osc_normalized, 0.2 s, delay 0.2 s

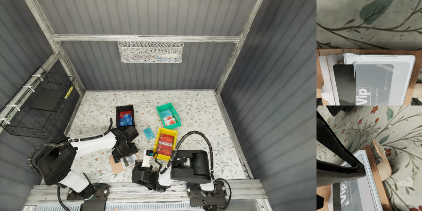R 147 68 24, 72 50 -48, 9 -75 -65, 0. L 178 125 34, 0 -3 -100, 46 -89 3, 90. Camera -131 -49 871, 64 -2 -77, -2 -100 0

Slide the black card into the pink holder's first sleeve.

[0.000, 0.000, 0.000, 0.000, 0.000, 0.000, 1.00, 0.001, -0.007, -0.020, -0.013, -0.004, -0.009, -0.79]
